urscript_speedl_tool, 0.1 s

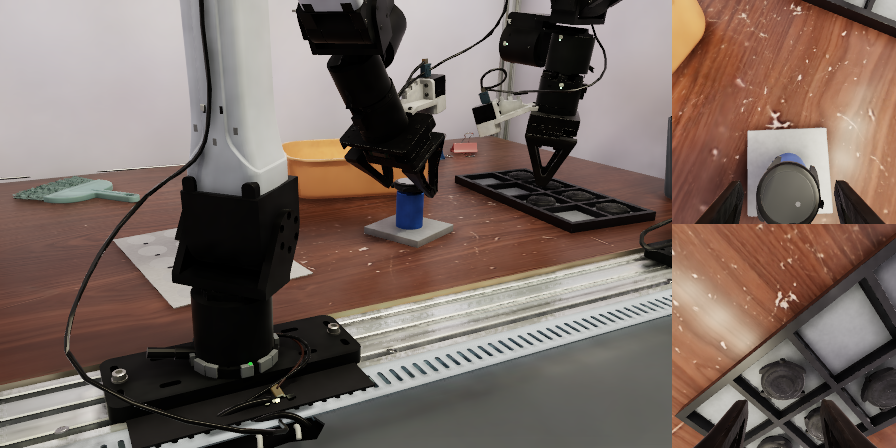R 300 213 875, -9 100 3, 32 0 95, 50. L 91 195 759, 38 83 41, 73 -1 -68, 63. Camera 266, 0 32 95, 100 0 0

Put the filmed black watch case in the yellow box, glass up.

speedl(in_tool([0.001, 0.001, 0.026, -0.07, -0.13, 0.06]), a=5) # right
rq_move(123) # right
speedl(in_tool([0.000, 0.000, 0.000, 0.00, 0.00, 0.00]), a=5) # left
rq_move(79) # left
